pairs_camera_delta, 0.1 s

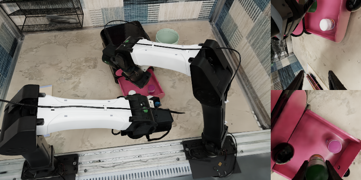R 23 -39 745, 24 23 94, 78 53 -33, 33. L -48 50 634, -27 -28 92, 22 91 34, 43. Camera 714, 0 -51 -86

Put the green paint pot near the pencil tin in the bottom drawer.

R: position x=-1 y=+1 z=-4 rotation rx=+0.2 ry=+0.2 rz=+0.3 grip=-33 | L: position x=+0 y=+0 z=+0 grip=-1
